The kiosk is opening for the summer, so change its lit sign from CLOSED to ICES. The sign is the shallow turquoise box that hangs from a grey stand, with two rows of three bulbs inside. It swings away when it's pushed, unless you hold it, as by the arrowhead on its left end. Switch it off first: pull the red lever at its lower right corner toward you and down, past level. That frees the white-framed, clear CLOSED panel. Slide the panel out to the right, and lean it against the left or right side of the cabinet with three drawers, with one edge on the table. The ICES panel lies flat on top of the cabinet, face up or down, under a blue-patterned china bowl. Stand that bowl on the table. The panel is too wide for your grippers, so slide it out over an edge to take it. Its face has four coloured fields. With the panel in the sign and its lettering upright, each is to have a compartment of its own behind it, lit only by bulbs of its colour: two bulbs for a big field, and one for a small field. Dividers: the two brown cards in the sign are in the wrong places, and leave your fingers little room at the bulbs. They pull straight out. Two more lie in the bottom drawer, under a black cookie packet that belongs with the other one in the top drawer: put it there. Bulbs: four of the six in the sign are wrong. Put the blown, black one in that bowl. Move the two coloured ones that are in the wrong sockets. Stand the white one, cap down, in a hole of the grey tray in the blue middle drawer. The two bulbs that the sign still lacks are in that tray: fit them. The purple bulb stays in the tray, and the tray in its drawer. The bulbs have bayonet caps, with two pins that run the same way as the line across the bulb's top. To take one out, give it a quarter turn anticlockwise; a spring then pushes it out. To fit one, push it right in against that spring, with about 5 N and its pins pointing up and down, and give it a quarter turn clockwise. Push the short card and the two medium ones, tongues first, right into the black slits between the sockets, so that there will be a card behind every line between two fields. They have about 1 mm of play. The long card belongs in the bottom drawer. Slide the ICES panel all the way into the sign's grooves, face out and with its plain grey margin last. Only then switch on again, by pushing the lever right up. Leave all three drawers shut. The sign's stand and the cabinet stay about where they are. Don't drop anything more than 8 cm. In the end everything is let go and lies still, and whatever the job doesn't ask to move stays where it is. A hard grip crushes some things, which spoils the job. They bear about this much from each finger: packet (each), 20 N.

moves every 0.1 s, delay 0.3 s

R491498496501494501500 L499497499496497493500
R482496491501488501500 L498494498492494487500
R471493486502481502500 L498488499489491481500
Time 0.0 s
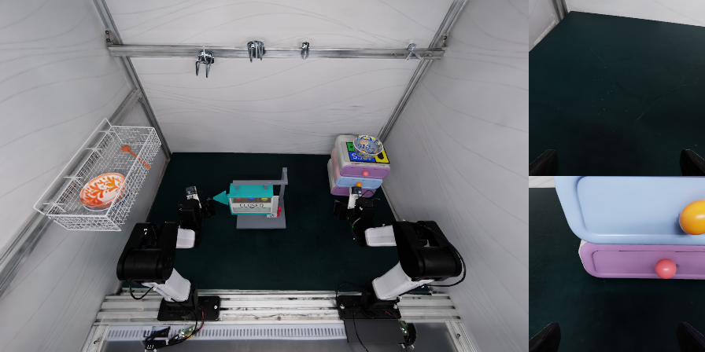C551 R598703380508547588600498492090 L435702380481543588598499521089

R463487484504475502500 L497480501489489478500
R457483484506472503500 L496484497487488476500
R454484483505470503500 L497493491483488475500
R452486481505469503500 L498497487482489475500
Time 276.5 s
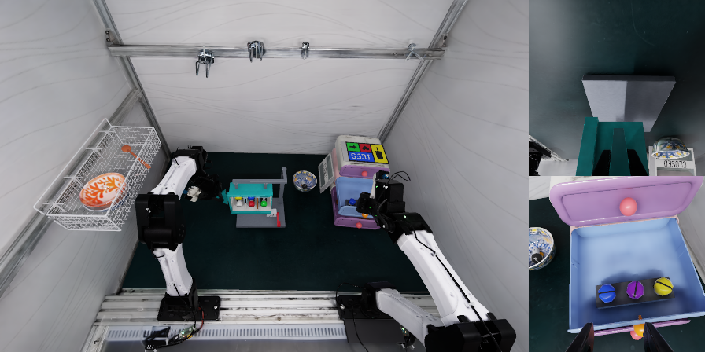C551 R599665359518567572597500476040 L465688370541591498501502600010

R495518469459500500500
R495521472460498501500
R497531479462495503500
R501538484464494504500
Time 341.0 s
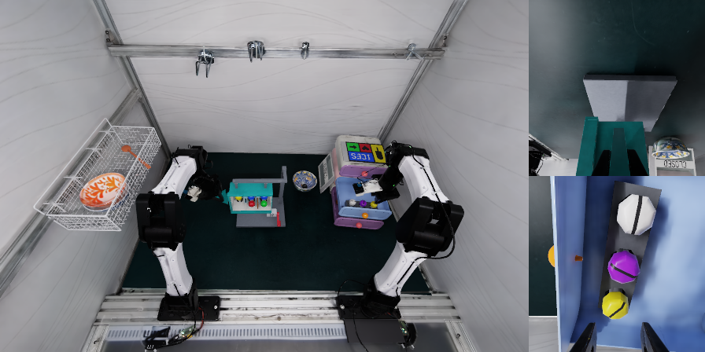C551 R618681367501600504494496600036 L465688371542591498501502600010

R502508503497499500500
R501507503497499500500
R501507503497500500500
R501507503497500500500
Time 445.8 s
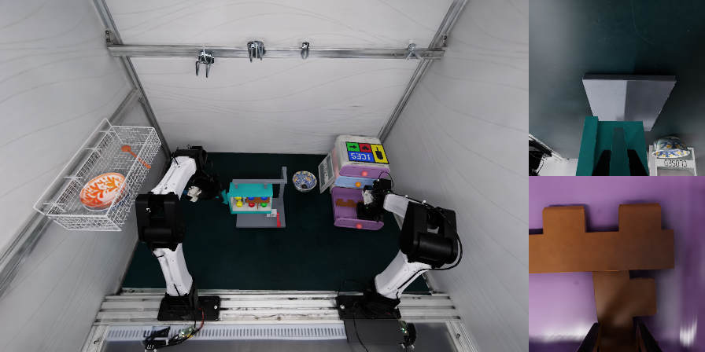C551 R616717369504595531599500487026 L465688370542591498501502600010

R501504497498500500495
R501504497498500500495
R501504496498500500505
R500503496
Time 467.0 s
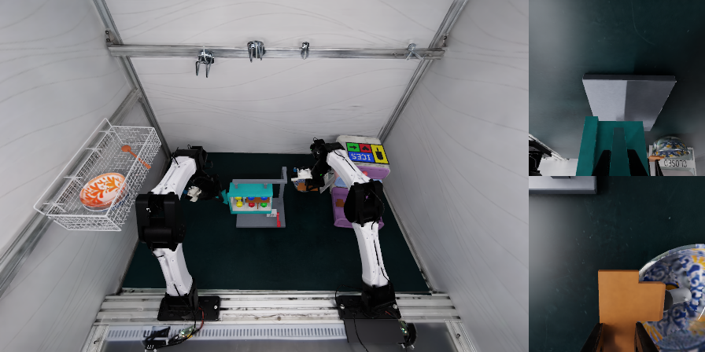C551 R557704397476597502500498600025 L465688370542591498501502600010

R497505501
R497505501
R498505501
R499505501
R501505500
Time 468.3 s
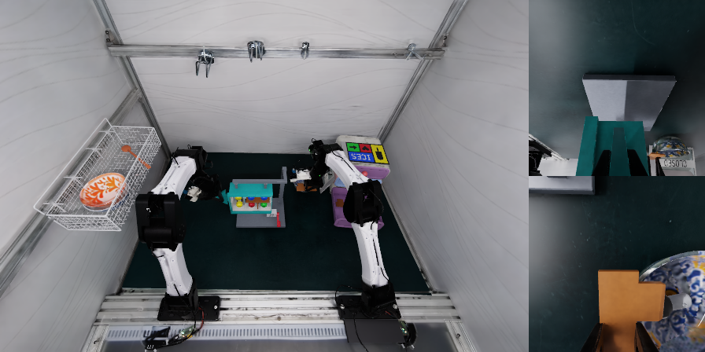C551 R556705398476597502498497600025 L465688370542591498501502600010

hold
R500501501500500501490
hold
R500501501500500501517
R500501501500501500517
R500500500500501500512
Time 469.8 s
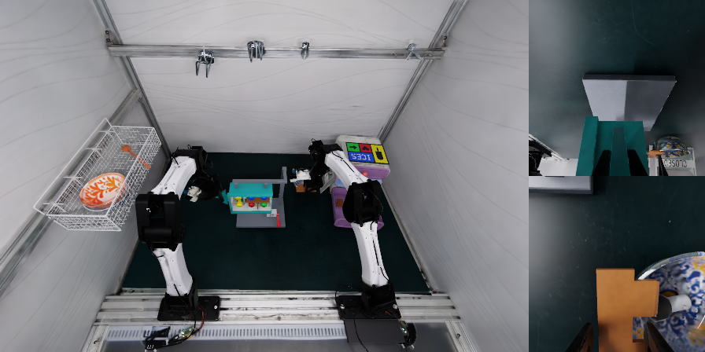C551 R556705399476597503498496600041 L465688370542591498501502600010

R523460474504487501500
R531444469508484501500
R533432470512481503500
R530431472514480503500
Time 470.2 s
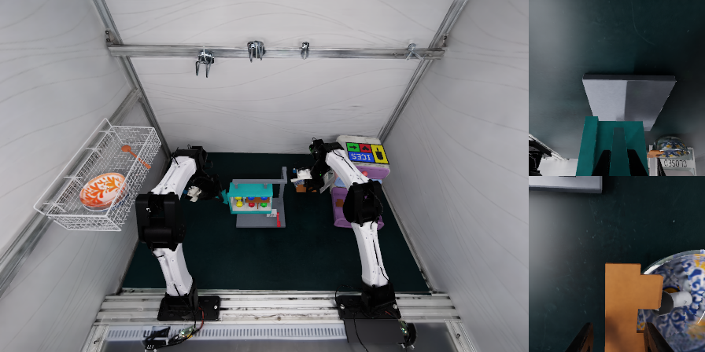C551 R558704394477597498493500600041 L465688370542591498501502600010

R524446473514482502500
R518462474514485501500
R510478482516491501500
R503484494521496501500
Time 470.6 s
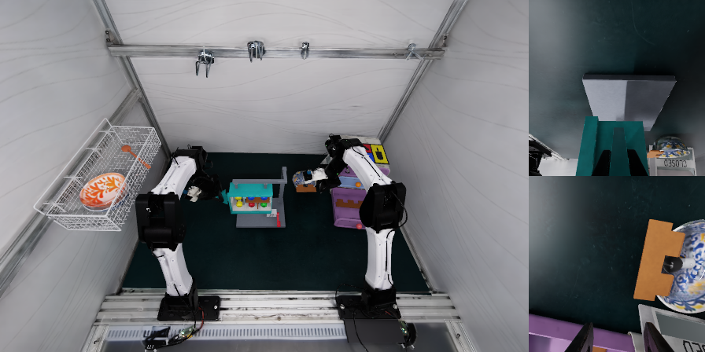C551 R569689387476597504480491598041 L465688370542591498501502600010

R498489506525502501500
R495491514529505500500
R493494520532509499500
R489495523535511499500
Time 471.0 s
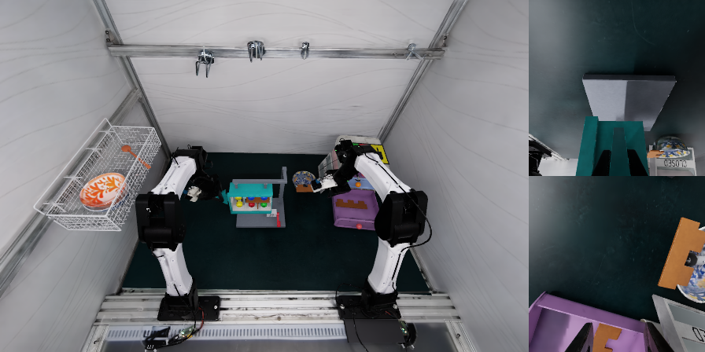C551 R573687378476597509472484595041 L465688370542591498501502600010

R488494527537513500500
R490492531538515501500
R491489534539516501500
R491486535540516501500
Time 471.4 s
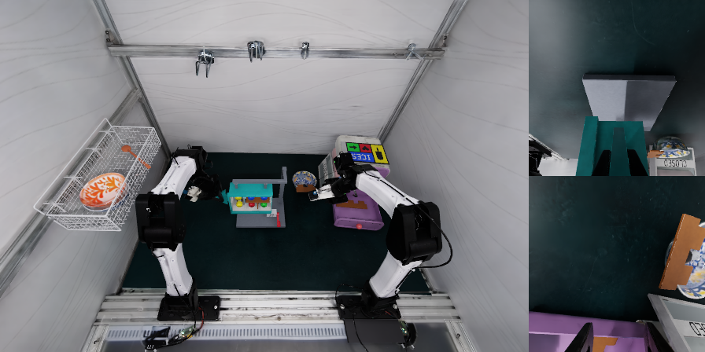C551 R571694376479593529477466591041 L465688370542591498501502600010

R491482534539516502500
R492477533537515503500
R493471532535513504500
R495466529528510504500
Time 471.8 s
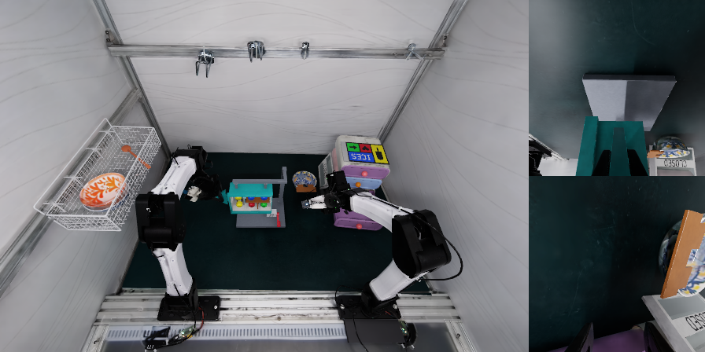C551 R568703378487584553484446583041 L465688370542591498501502600010

R496469525525509504500
R496474522522508504500
R495482517521508503500
R495487515519508503500
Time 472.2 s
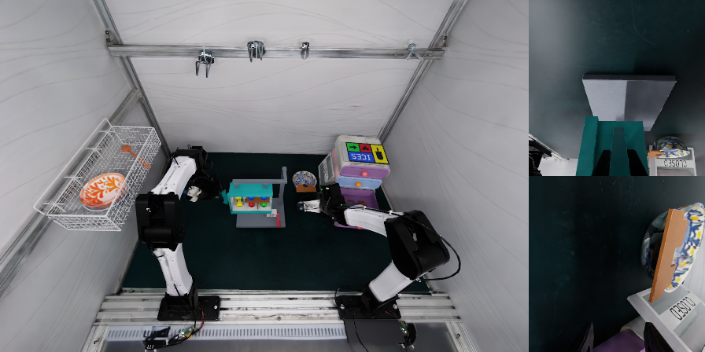C551 R567703383493569572491428569041 L465688370542591498501502600010

R495487514519508503500
R497482514517507503500
R497477514514505503500
R498475513512504504500
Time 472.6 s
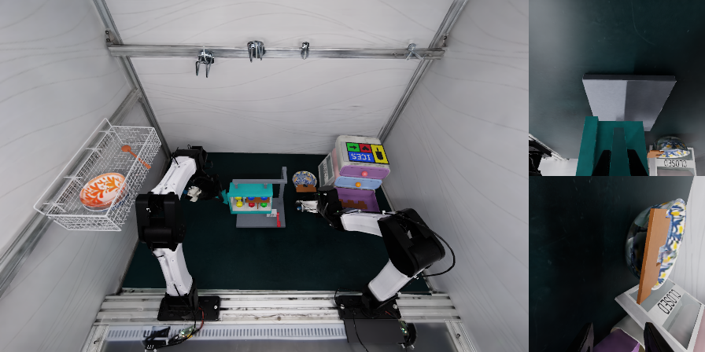C551 R566705384496562578493422562041 L465688370542591498501502600010

R498478511510503504500
R498480510509503503500
R498481509508503503500
R498484507507502503500
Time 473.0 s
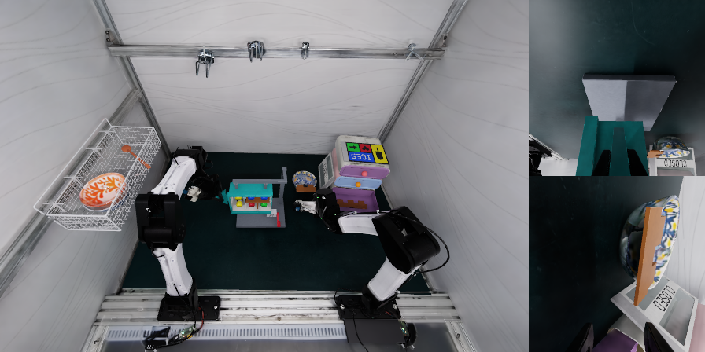C551 R565705385499557582494418557041 L465688370542591498501502600010

R497487505505501502500
R498490504504501502500
R499493502
R499494501
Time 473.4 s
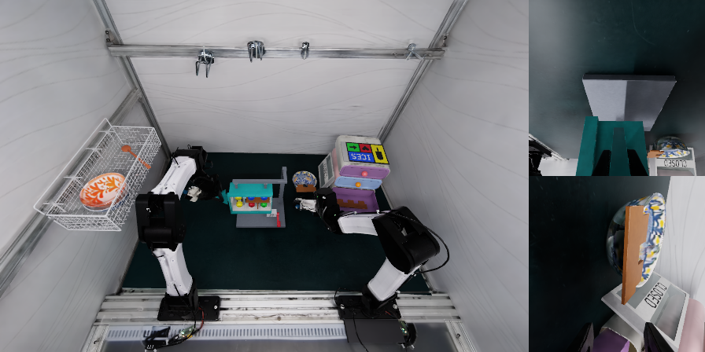C551 R565703387499553585497415553041 L465688370542591498501502600010

R499496501
R500496500
R499496500
R500496500
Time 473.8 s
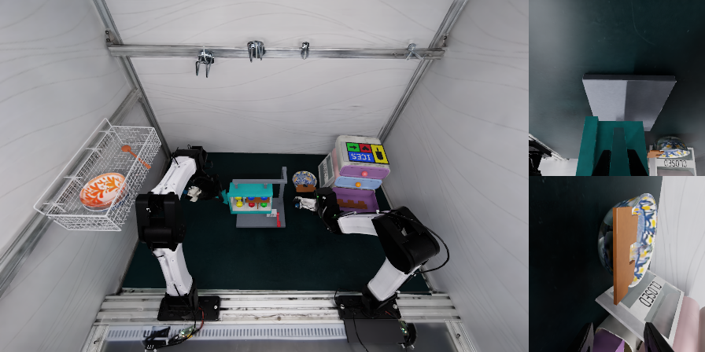C551 R565701387500551586498414551041 L465688370542591498501502600010

R500498500
hold
hold
hold
R500507504508500499500
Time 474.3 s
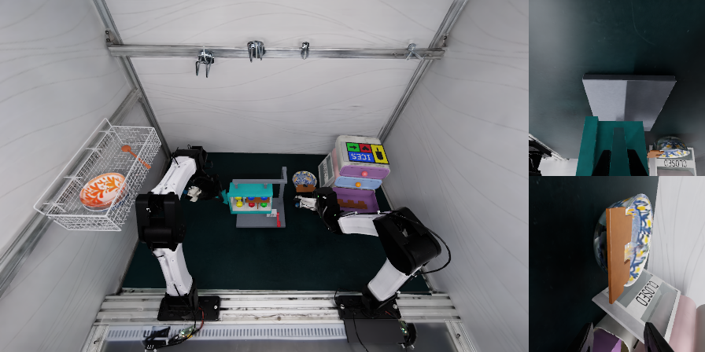C551 R565700387499550586498414550041 L465688370542591498501502600010

R500512509516501500500
R500519512522501499500
R501524512524502498500
R501509510521502499500
R500492512519501501500
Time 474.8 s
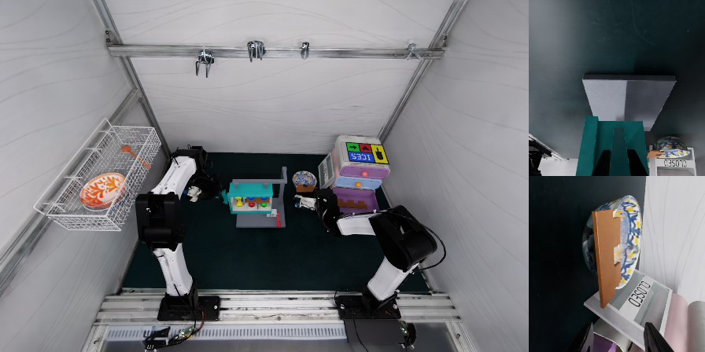C551 R565701389499543590500410543041 L465688370542591498501502600010

R500483514516501502500
R501490514511501501500
R503501513506501499500
R504506510504501498500
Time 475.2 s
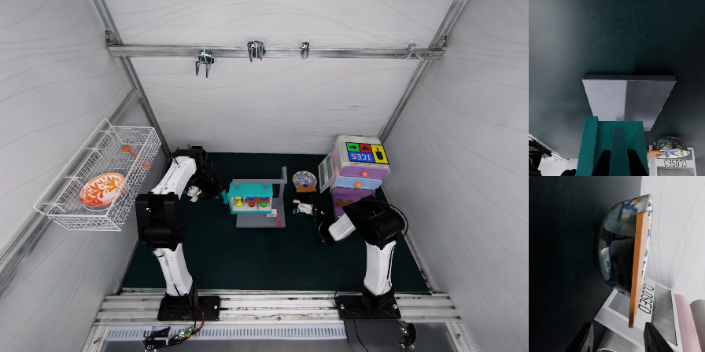C551 R564707392500528596499404528041 L465688370542591498501502600010

R504508509503501498500
R505510510
R506510510501501498500
R505509508
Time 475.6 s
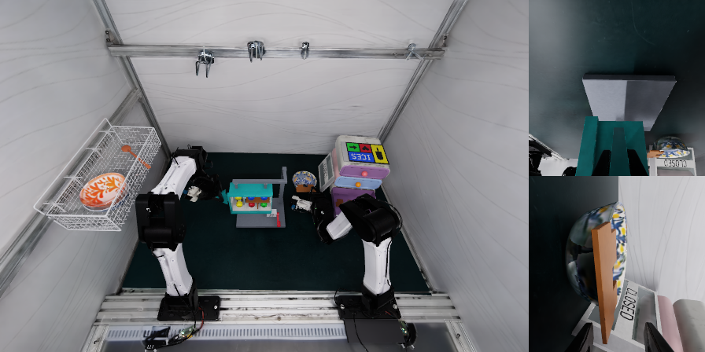C551 R563704396500520598500402520041 L465688370542591498501502600010

R505510504
R504511502
R504512501499500497460
R505512501499500498460
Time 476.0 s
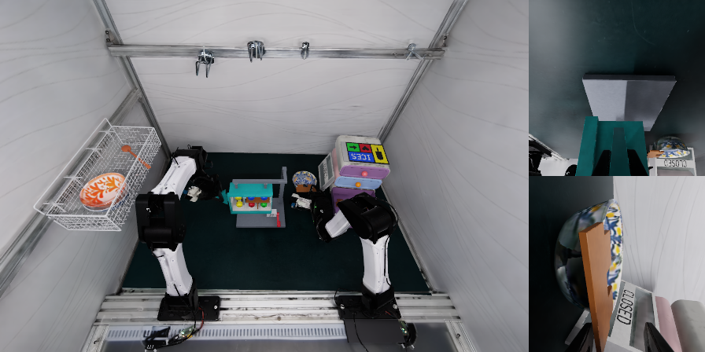C551 R563704398501518598501402518041 L465688370542591498501502600010

R505512501499500498482
R504510500
R503509499498500498500
R502509499497500498500
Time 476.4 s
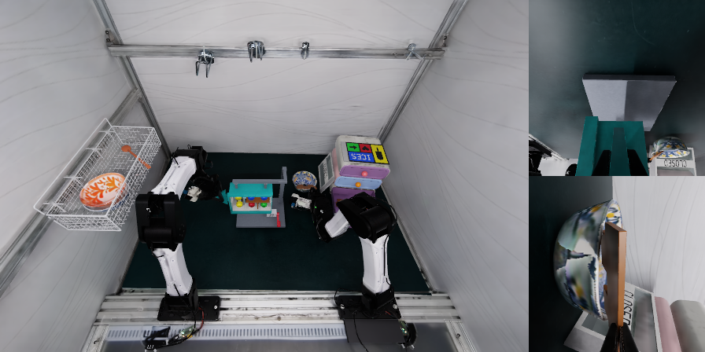C551 R564704399501516599500401516004 L465688370542591498501502600010

R502509499497500498497
R502508498497500499497
R502508498497500499497
R501508498497500499497
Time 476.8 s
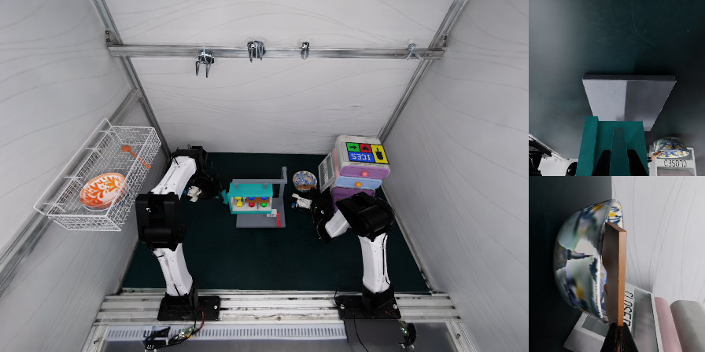C551 R564704399500516599500401516004 L465688370542591498501502600010

R501507498497500499497
R501507498
R501506498
R501506498
R501506498
R501506498
R501506498
R501506498
R501506498
R501505498
R501505498
R501505498
R501505498
R501504498
R501503499
R501502499
R501502499
R501502499
R501502499
R501502500
R501502500
hold
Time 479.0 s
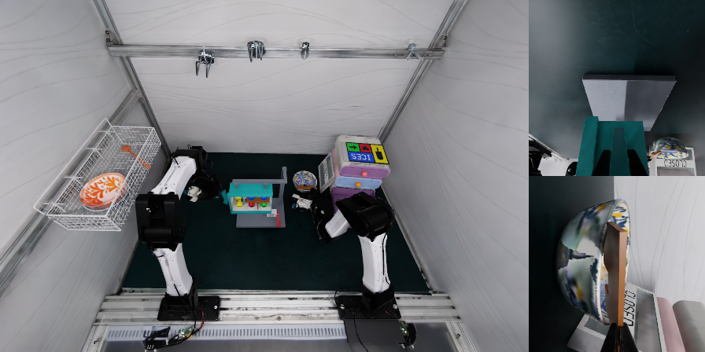C551 R564705399500517599500401517004 L465688370542591498501502600010

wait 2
R500502499
R499502498
R499503497
R499503496
R498503496500501499514
R498503497500501499507
R498499499
R493476507510499506500
R492474508511499506500
R491474508511499506500
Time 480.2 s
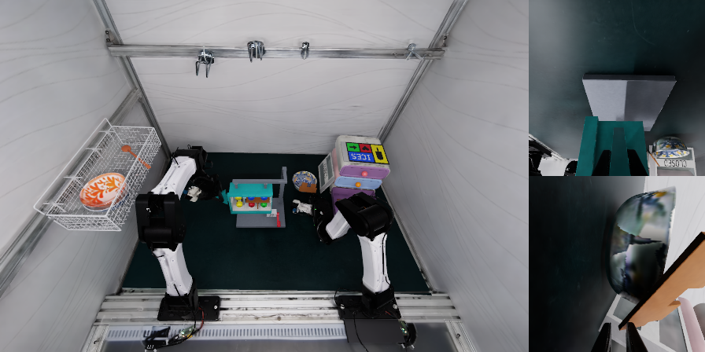C551 R566713396503528596494404528011 L465688370542591498501502600010

R491474508511499506500
R491474508511499506509
R491474508511499506509
R491474508511499506506
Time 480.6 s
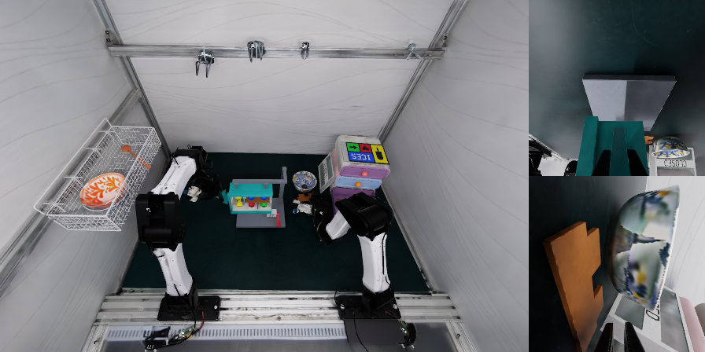C551 R566713396503528596494404528011 L465688370542591498501502600010

R493474508511499506500
R493474508511499506500
R493474508511499506500
R493474508511499506511
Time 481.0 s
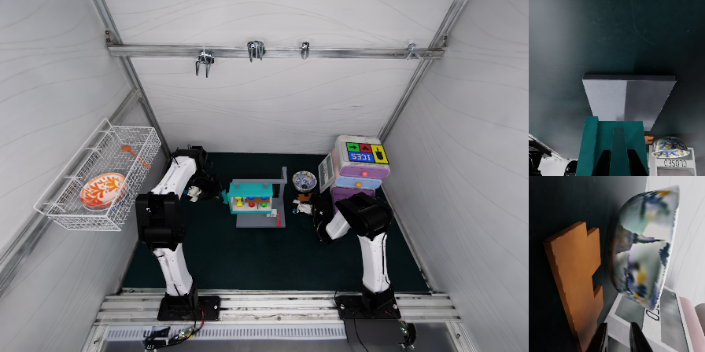C551 R566713396503528596494404528020 L465688370542591498501502600010

R493475507510499506511
R495478505509499505506
R496483504508500504500
R497486503506500503500
R498490502504500503500
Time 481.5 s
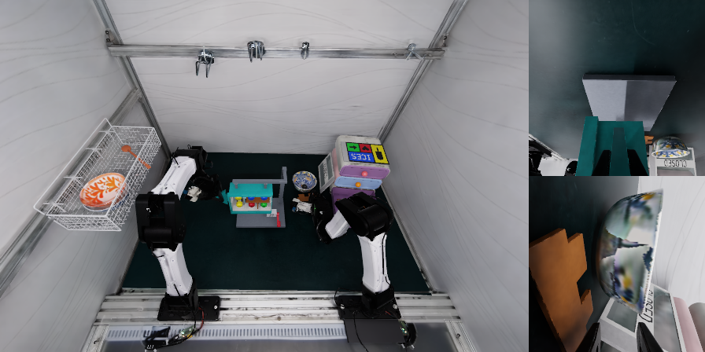C551 R565711397502524597496403524030 L465688370542591498501502600010

R500496501
hold
hold
hold
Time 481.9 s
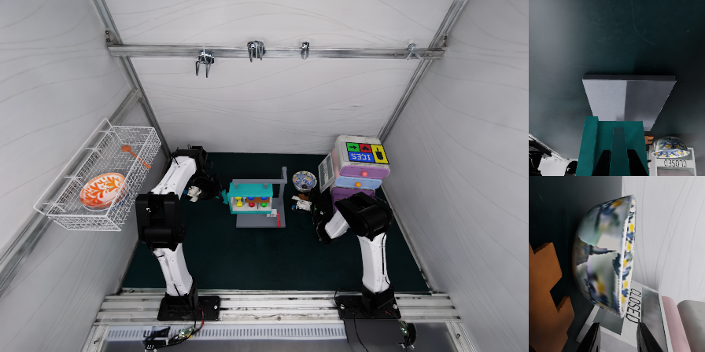C551 R564707398501519598498402519030 L465688370542591498501502600010

hold
R501495497500499500491
R502489494500499500491
R501484490498498501488
R501478486497497501493
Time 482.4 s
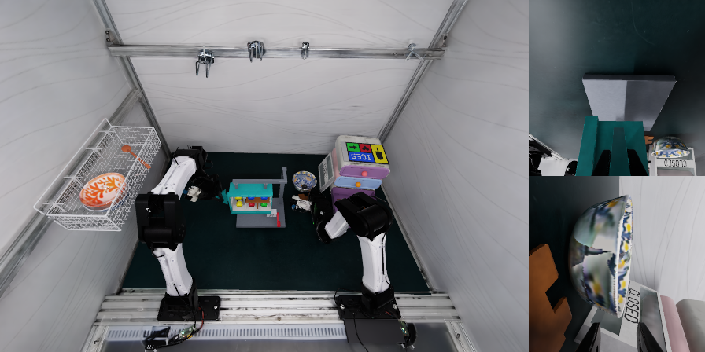C551 R564707398501518598499402518028 L465688370542591498501502600010

R497474489495495502492
R493476493493493502495
R491493496486491501500
R491508497480490500500
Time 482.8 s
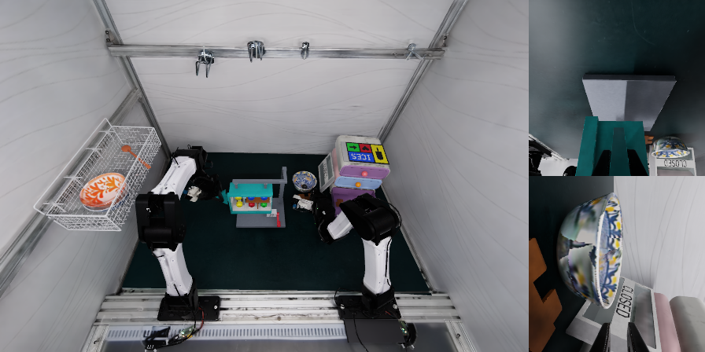C551 R564702396500518598500402518014 L465688370542591498501502600010

R490513502477489500500
R492512505476489500500
R493515505474488500500
R493521501472487500500
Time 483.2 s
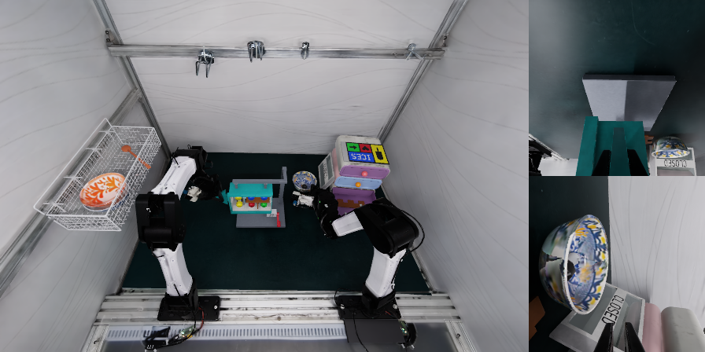C551 R561696396490528596501404528011 L465688370542591498501502600010

R495530494470487500500
R497537487468488500500
R497541488470489500495
R497542490472490500495
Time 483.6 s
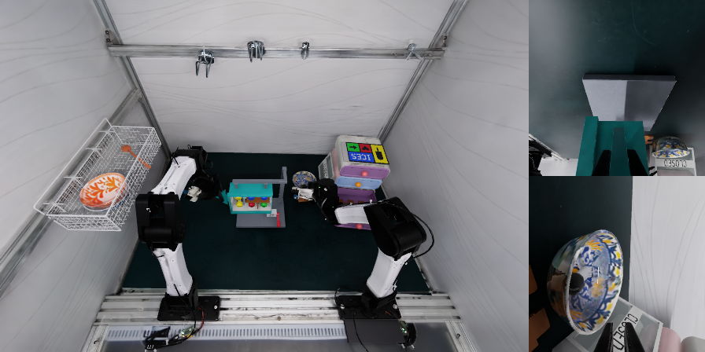C551 R559697401482544588499410544011 L465688370542591498501502600010

R498539490477492499500
R501535485481493499500
R502528483485494499500
R502523485487495499500
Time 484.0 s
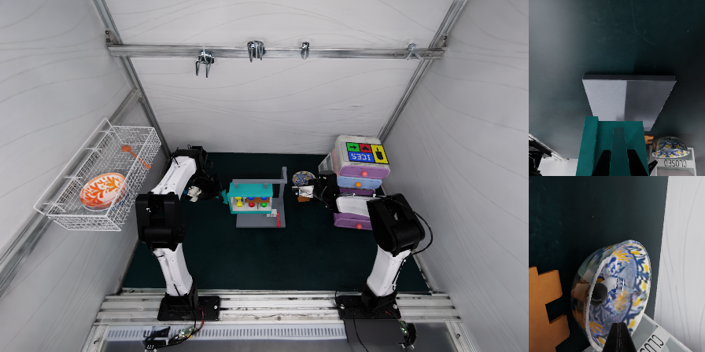C551 R558704402474561575496422562003 L465688370542591498501502600010

R503525486487496498500
R504528485487496498500
R504527484487496498500
R505527485488497498496
